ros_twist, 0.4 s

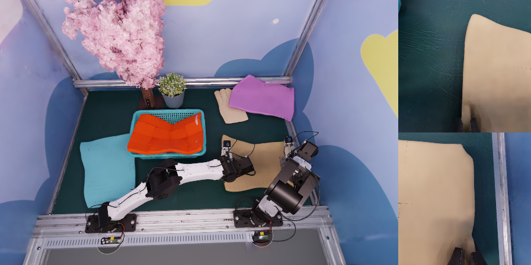R 245 -495 33, 48 -24 -85, -3 -97 25, 10. L 263 -182 28, 70 -1 -71, -4 -100 -2, 9. Camera -189 -40 984, 54 -3 -84, -4 -100 1

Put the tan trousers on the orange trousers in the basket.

right_twist: {linear: {x: 0.016, y: 0.050, z: 0.213}, angular: {x: 0.32, y: -0.03, z: 0.00}}
right_gripper: {position: 0.000}
left_twist: {linear: {x: 0.013, y: 0.000, z: 0.207}, angular: {x: -0.26, y: -0.04, z: 0.02}}
left_gripper: {position: 0.000}
